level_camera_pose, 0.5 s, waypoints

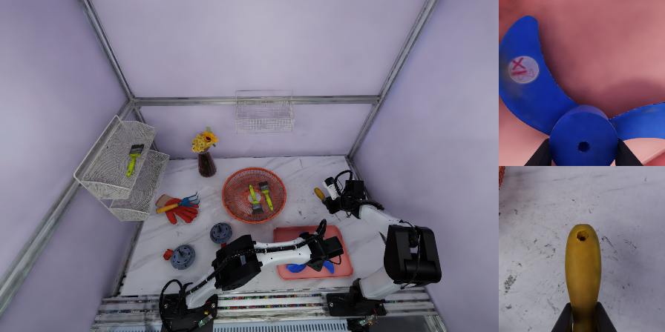R 359 831 510, -28 76 58, 90 1 43, 20. L 240 865 269, 19 95 26, 85 -3 -53, 51. Camera 906, 0 75 66, 100 0 0
R590708377472576558590501543020 L560716317519595526585497447051

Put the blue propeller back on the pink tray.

R590708377472576558590501543000 L559719318516595528585501447009
